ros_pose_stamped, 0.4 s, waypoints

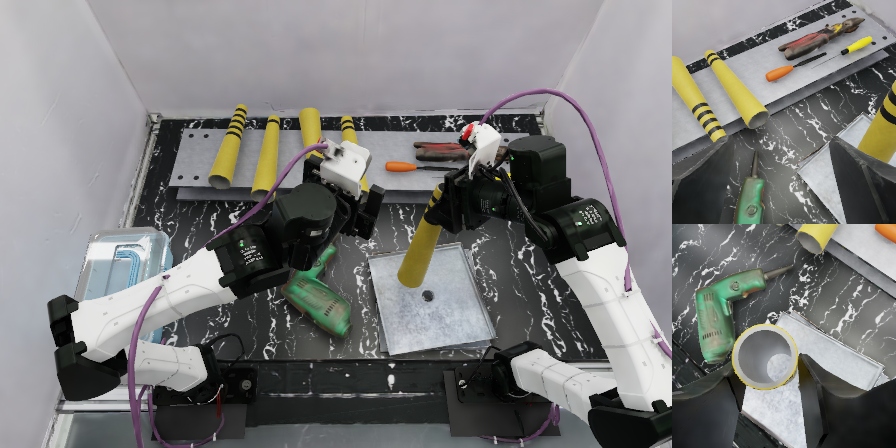R 239 -142 306, 57 63 -54, 62 -75 -22, 36. L 242 5 354, 85 -48 -19, -50 -87 -4, 72. Camera -174 33 940, 51 1 -86, 0 -100 -1
right_pose: {position: {x: 0.2387, y: -0.1418, z: 0.3061}, orientation: {x: -0.840, y: -0.249, z: -0.411, w: 0.251}}
right_gripper: {position: 0.0356}
left_pose: {position: {x: 0.2420, y: 0.0053, z: 0.3538}, orientation: {x: 0.743, y: -0.211, z: 0.617, w: 0.149}}
left_gripper: {position: 0.0720}

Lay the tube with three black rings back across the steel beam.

right_pose: {position: {x: 0.3246, y: -0.0953, z: 0.3290}, orientation: {x: -0.871, y: -0.145, z: -0.271, w: 0.382}}
right_gripper: {position: 0.0000}
left_pose: {position: {x: 0.2500, y: 0.0009, z: 0.3360}, orientation: {x: 0.745, y: -0.211, z: 0.615, w: 0.149}}
left_gripper: {position: 0.0729}
